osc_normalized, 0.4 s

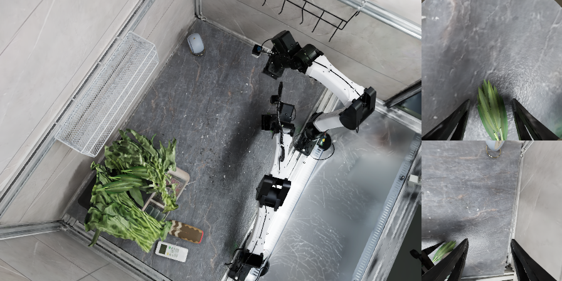R 318 -406 210, 46 -12 -88, 12 -97 20, 70. L 189 -274 21, 25 -35 -90, -82 -57 0, 70. Camera 235 199 1312, 11 -19 -98, -86 -50 0

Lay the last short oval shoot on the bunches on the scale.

[0.000, 0.000, 0.000, 0.000, 0.000, 0.000, -0.46, 0.009, 0.004, 0.007, 0.006, -0.002, -0.004, -0.42]
